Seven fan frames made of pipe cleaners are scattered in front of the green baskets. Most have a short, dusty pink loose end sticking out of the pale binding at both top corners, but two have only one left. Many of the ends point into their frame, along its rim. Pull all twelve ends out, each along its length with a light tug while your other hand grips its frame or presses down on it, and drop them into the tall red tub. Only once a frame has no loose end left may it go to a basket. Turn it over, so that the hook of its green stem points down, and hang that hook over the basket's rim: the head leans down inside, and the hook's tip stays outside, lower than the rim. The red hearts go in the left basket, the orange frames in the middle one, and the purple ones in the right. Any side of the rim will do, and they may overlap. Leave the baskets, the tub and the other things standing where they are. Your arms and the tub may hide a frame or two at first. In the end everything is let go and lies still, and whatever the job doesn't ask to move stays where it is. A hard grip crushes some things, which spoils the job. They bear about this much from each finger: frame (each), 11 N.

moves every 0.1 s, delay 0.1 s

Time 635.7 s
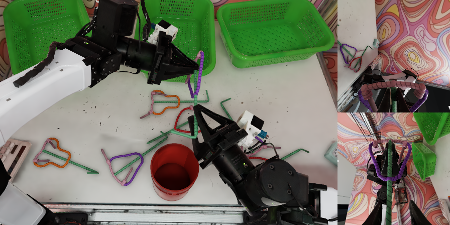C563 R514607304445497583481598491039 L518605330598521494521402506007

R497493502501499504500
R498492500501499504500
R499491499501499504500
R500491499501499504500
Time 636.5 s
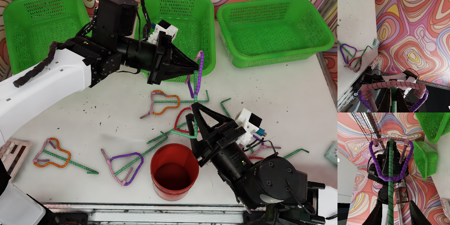C563 R513606305444496583479597491039 L518605330598521494521402506007

R501497500
hold
hold
hold
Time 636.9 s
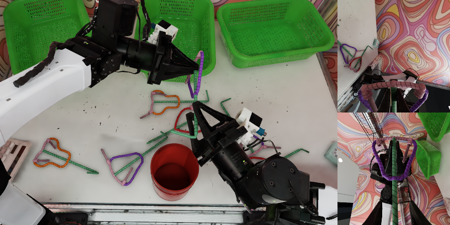C563 R513604305444494583477597492039 L518605330598521494521402506007

hold
R500501500499500499469
R500501500499500499469
R500501500500500499485
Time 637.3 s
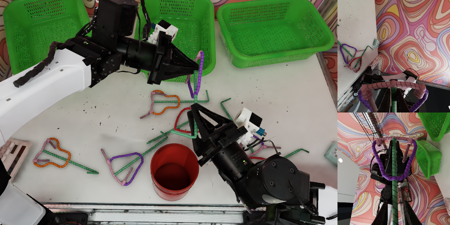C563 R513604305444494583477597492015 L518605330598521494521402506007

hold
hold
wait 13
L500499500500500500528
L500499500500500500528
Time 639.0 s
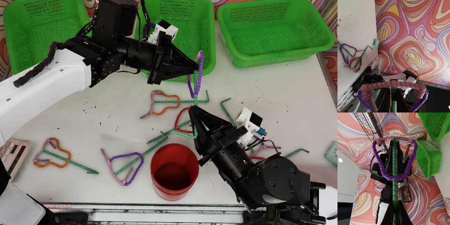C563 R513604305444494583478597492007 L518605330598521494521402506013

L500499500500500500516
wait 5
L495499500
L491498500
L483496500
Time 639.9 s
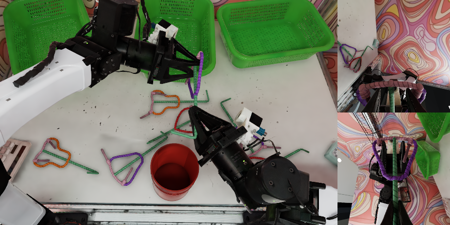C563 R513605305444495583478597492007 L518605330598521494521402505034

L476494500
R500499501 L474492498
R499498502 L475488495
R498495505500502500500 L471482492498500499500
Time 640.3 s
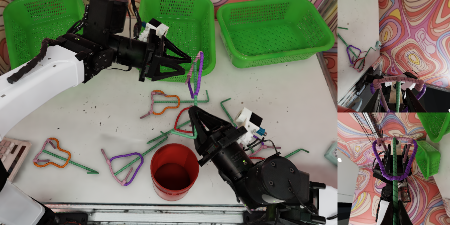C563 R513605305444494583478597492007 L512607333597522496522403508034

R496491507500503499500 L466476491495497500500
R494486510501505499500 L468474489490493501500
R494481512501506499500 L474474487486490502500
R494482514502507497500 L480476485483487503500
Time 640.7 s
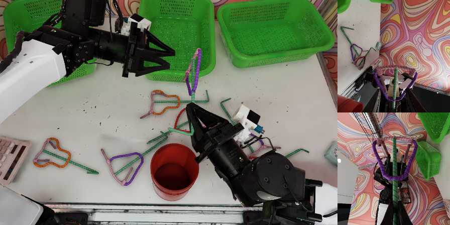C563 R511603307446495584479597492007 L503602334597523501523404513034

R495483516502508496500 L480480487481484504500
R496487513501507496500 L488490493484486504500
R498491510501505497500 L496498497488489503500
R500495507500504497500 L503505499491493502500
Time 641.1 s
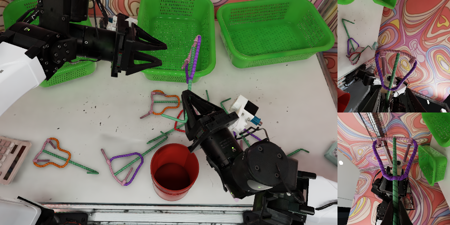C563 R509598311450494587480598495007 L499595331596526509522406527034

R500497506500504497500 L506507500493494502500
R499497505500503497500 L508506499495496501500
R499496505500503497500 L508507499496497501500
R499496505500503497500 L508508500496497501500
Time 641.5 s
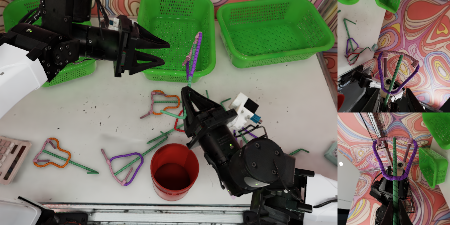C563 R509597312452494588481598496007 L501595332595527512522408533034

R499496504500502498500 L505509500497497501500
R499498503 L503510499497498501500
R500499503 L501510500497498501500
R500499503 L500510499497498501500
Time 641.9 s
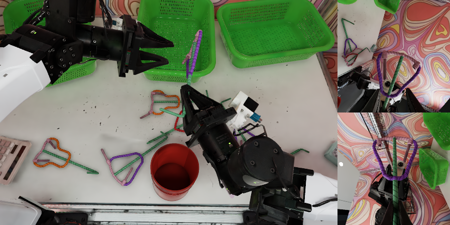C563 R509597312453494588481598496007 L503595332595527514522408534034

R500499503 L500510498497499501500
L500510498497499502500
L500507497
L500503498
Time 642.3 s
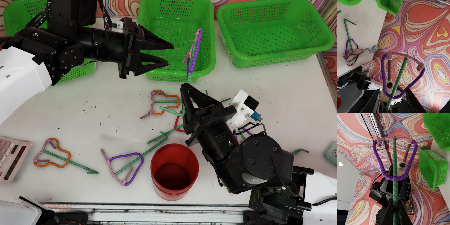C563 R509596313454495588482598496007 L503596332595528514522409535034

L499503498
L499501498
L499501498
hold
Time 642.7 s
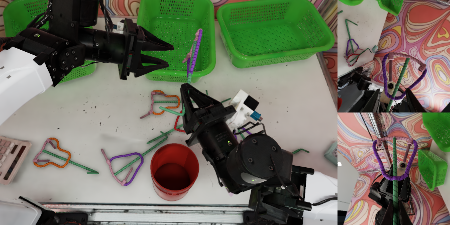C563 R509597313454495589483598496007 L503597332595529514522409536034

hold
hold
L500498499
L500498499
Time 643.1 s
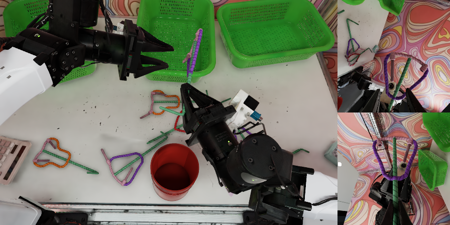C563 R509597313454495589483598496007 L503598332594530514523410537034

L500498500
L500498500
L500498500
L500498500
L500498500
L500498500
L500498500
L500498500
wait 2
L505501500501501499500
L511504500502501500500
L515505500503501500500
L515508502
L510509505
L508510508
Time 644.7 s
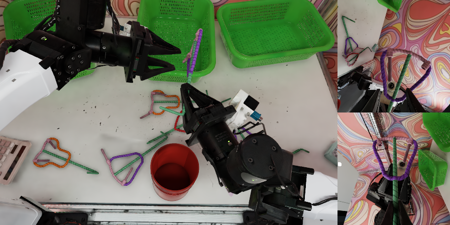C563 R509597313454495589483598496007 L507597330595529513523409533034

L509511508
L509512508
L510513508
L510515509
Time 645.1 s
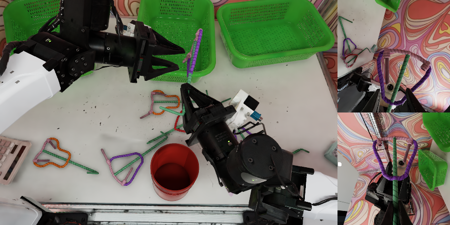C563 R509597313454495589483598496007 L509597330595528513523408532034

L510514509
L509513508
L507512508
L505511508
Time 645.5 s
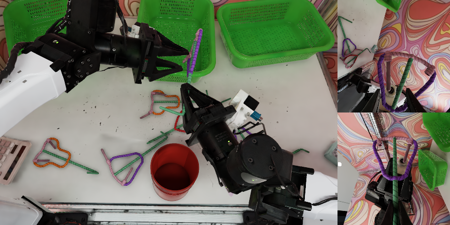C563 R509597313454495589483598496007 L511598330595529513523408533034

L504510508
L503511507
L503511507
L503509506
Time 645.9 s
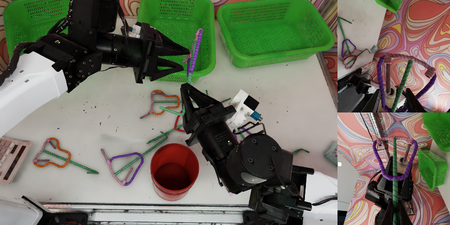C563 R509597313454495589483598496007 L511599331595529514523408533034

L502506503
L500502501
hold
hold
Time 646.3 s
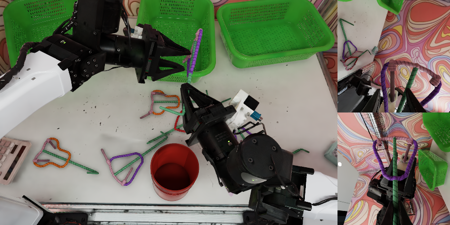C563 R509597313454495589483598496007 L512601332595529514523409534034

hold
hold
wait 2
L500499499500500500472
L500499499500500500472
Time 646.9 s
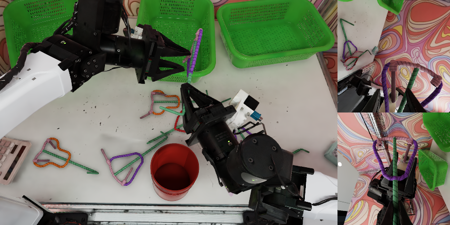C563 R509597313454495589483598496007 L512601332595529514523409534027

L500499500500500500487
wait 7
L498497496
L496495491
L494493486
L491490480
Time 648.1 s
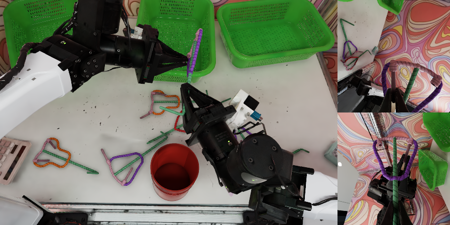C563 R508596313454495588482598496007 L512601332594530515523409534004

L490487475
R502501501 L491486472499503499500
R504503503499503499500 L493486471498505498500
R505505504499504498500 L497488472498506498500
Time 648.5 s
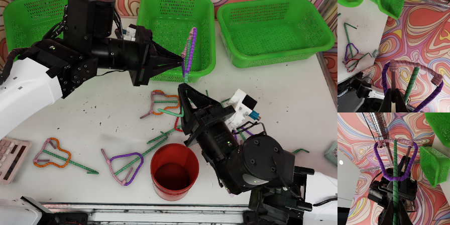C563 R507595312451493587481598496007 L509599331593531521523409533004

R505507504499504497500 L498489471497508497500
R505507504499504497500 L499489470497508497500
R505508504499504497500 L499487468497509497500
R506508505499504497500 L499486467497509497500
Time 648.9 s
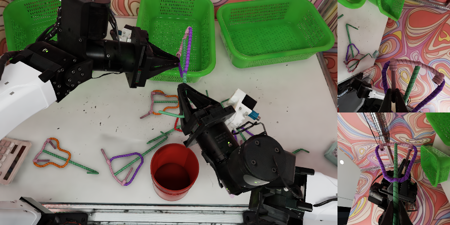C563 R507594312451493587480598497007 L507599330592532523523409533004

R506508505499504497500 L500486466497509496500
R506509506499504496500 L500487466497510496500
R506509506499504496500 L502488468497510496500
R506509505499504496500 L503489471497510496500
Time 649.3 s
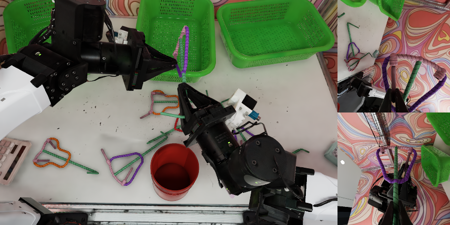C563 R508594312453493588480598497007 L506597326593531521523409533004

R499507499499500497500 L501494484498506498500
R496506497499498497500 L500500491497504499500
R496505497 L500500493498503499500
R497503498 L500499494498503499500
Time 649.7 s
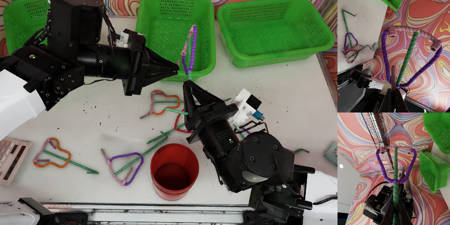C563 R510596314456495590482598497007 L506595322594529516523408533004

R497502498 L500499496
R498501498 L499500497
R498500498
R498500498
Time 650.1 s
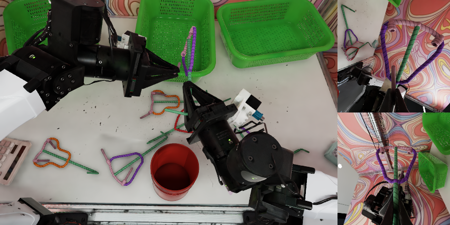C563 R510596314456496590483598496007 L507595320595529513523409534004

R498500498
hold
hold
hold
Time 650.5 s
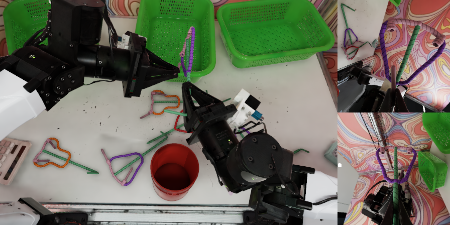C563 R509596314455496589483598496007 L507595320595529513523409534004

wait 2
L495496497501499500500
L490492493
L487482484505500500500
L486473478508500500500
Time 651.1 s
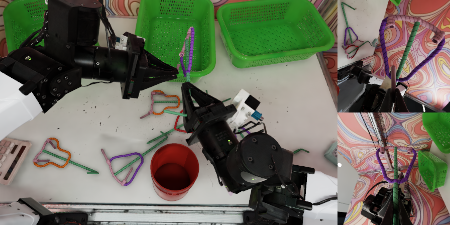C563 R509596313455496589483598496007 L505593318595529513523409534004

L488474479509501500500
L492471478511501500500
L497469478512501501500
L499464477514500500500
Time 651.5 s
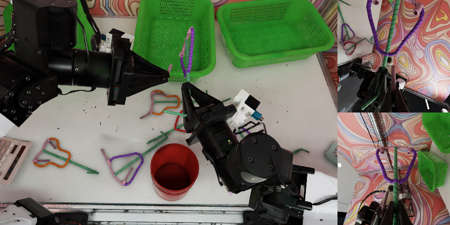C563 R509596313455496589483598496007 L501586310595526514522406527004

L500469483513499500500
R499501509502501493500 L499470483513498500500
R497501517503502486500 L499470483514497500500
R496502524504503479500 L501472481514497501500
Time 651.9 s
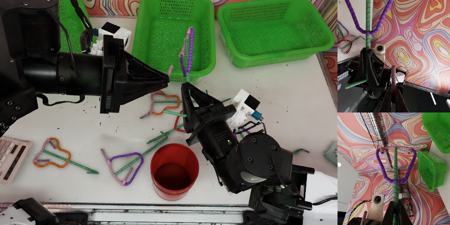C563 R509597314455497589486599496007 L501577301596524514521404516004

R497499528504503476500 L500472480515497501500
R499497527504501474500 L500478484514496502500
R502499527504500473500 L500485487512495504500
R504503526502499471500 L502493490511494506500
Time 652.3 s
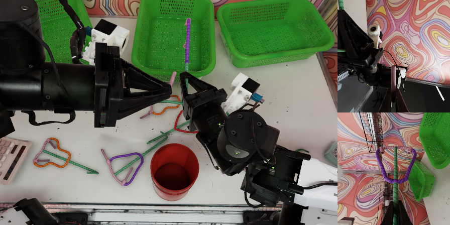C563 R509599322458505591509600499007 L502570292596522515522402504004

R506506525501498471500 L502498491511494507500
R510508522500496471500 L502503494511493509500
R514509520499495471500 L502507495511493511500
R517509518498494471500 L503512497511492513500
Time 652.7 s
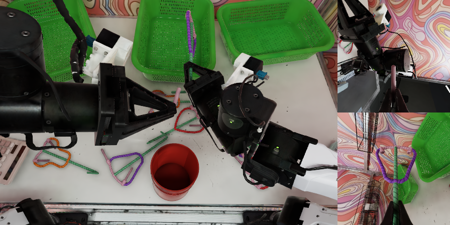C563 R512602330460517590536593498007 L503572285595528516528404497004

R518508516497494471500 L503517499512492514500
R520506516497493472500 L503523502512492516500
R522506515496492472500 L503527504512493517500
R525505516495492471500 L504535506512493519500
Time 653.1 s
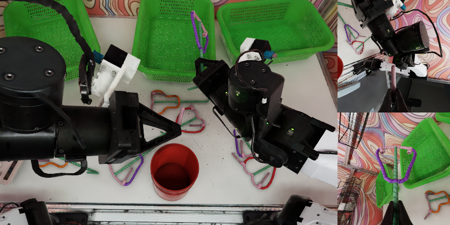C563 R519606336463531588560580497007 L505578280590538520540409489004

R525503516494491472500 L506543507512494522500
R526500516494491473500 L505550508512494524500
R527499515494490474500 L504553509512495524500
R520499510495491480500 L502542510510495519500
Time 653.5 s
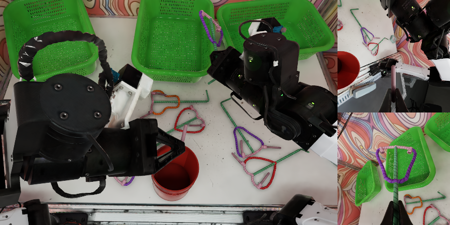C563 R528607342469546583579562496007 L508590277582552525557420481004

R520497510495491481500 L500540510510496519500
R522495511495491481500 L500540509510496519500
R522492512496492483500 L500539508510497518500
R527491518495492482500 L499544507510498520500
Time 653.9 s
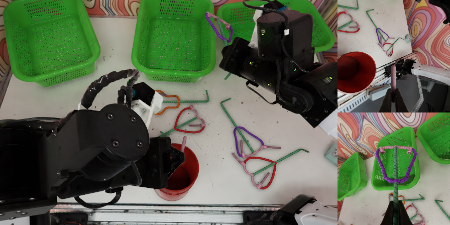C563 R536608345473557578589545498007 L509602277572563529569432476004

R530493521493490481500 L497544507511498520500
R524494519494492484500 L497534507510498516500
R524499520493491485500 L496530507509498514500
R524503521492490485500 L496525508509498512500
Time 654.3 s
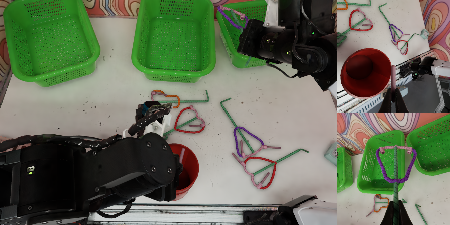C563 R545606353479566572595530500007 L509615276561572532579445472004

R525501526493490485500 L496524507509499512500
R528505529493492486500 L497523507508499511500
R526508528492491487500 L498519507507499508500
R526510530492491488500 L498516508506499507500
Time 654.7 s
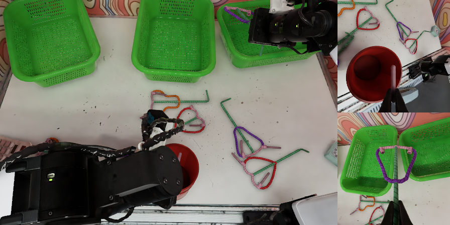C563 R553608361483574565598517506007 L507621276555576535583454469004

R519507522494493492500 L500511507506499505500
R519511520494494493500 L501506507506498503500
R520513521494494493500 L502504507505498503500
R524514528495494493500 L501504507505498503500
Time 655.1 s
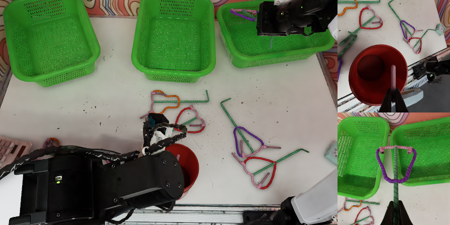C563 R560612369487581558599508511007 L507624276553577535584456468004

R519513522496495495500 L501503508504498502500
R521518519495495495500 L501503508504498502500
R521519519495495495500 L501503506504499502500
R525521524495495495500 L500503505503499502500
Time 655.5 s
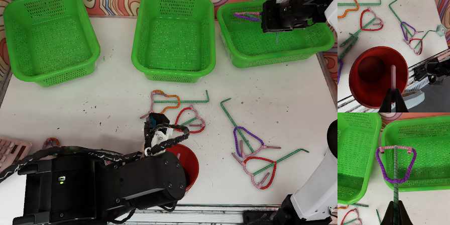C563 R567618376489585552599503515007 L507625277552577537585458468004

R519518518496496497500 L500501503
R520523515496496497500 L500500501
R519526513496496498500
R521530517496496498500
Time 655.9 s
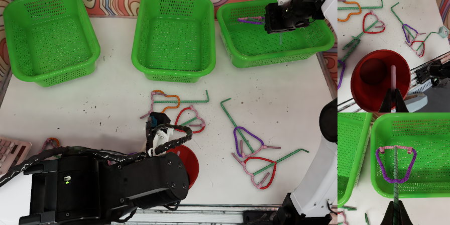C563 R573626381491588547598500518007 L507625278551576540586460468004

R516524516498497498500
R514527513499497499500
R511527511
R509525509501498500500
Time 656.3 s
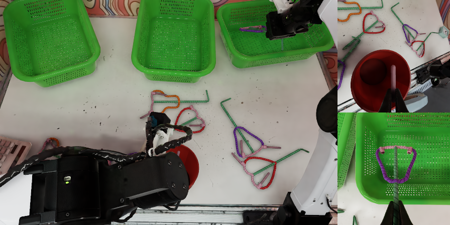C563 R578635384492590542598499521007 L507625278551576540586460468004

R505526508
R504521509503500500500
R504517508503500501500
R504516507
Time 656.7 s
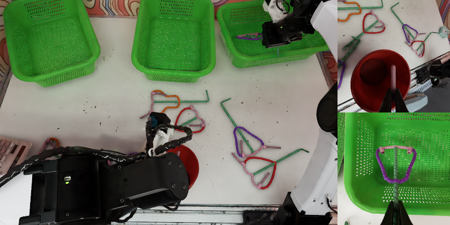C563 R579644383491591540597499523007 L507625278551576540586460468004

R504510509504500501500
R504510508504501501500
R504509506503501501500
R504507506503501501500
